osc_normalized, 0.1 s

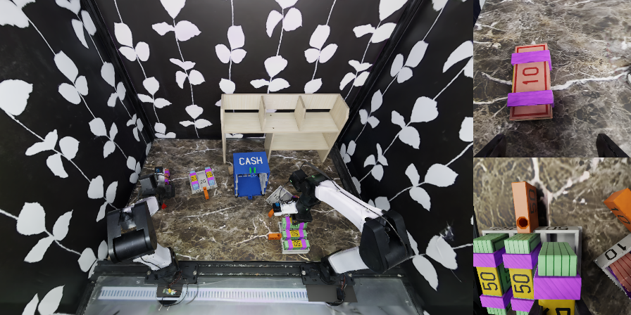R 185 -190 88, -17 15 -97, 99 -2 -17, 26. L 362 410 55, 74 10 -67, 6 -100 -7, 79. Camera -134 55 883, 64 0 -77, 1 -100 1

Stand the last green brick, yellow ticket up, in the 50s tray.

[0.000, 0.000, 0.000, 0.000, 0.000, 0.000, 0.78, 0.012, 0.026, 0.003, -0.005, -0.004, 0.012, -0.70]
